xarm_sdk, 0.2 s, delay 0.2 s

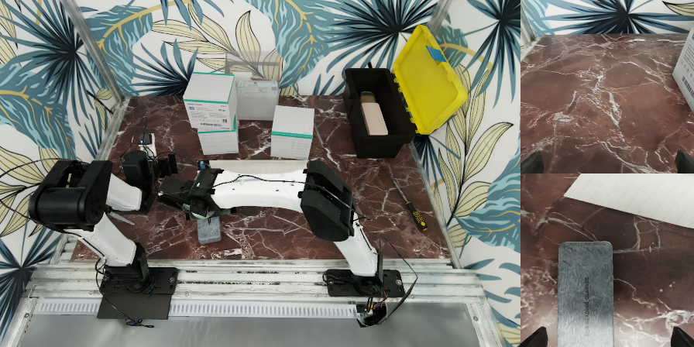R 187 113 107, 48 8 -87, 18 -98 1, 88. L 381 312 84, 93 5 -35, 5 -100 -2, 95. Camera -200 -34 832, 56 2 -83, 1 -100 -1
right.set_servo_cartesian([186.8, 113.4, 107.0, 179.0, -29.3, 10.9])
right.set_gripper_position(786)
left.set_servo_cartesian([380.7, 312.3, 83.6, -176.2, -69.3, -0.8])
left.set_gripper_position(850)

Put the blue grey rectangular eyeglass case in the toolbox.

right.set_servo_cartesian([172.6, 138.7, 88.7, 178.6, -33.0, 12.0])
right.set_gripper_position(790)
left.set_servo_cartesian([380.7, 312.4, 83.7, -176.1, -69.3, -0.9])
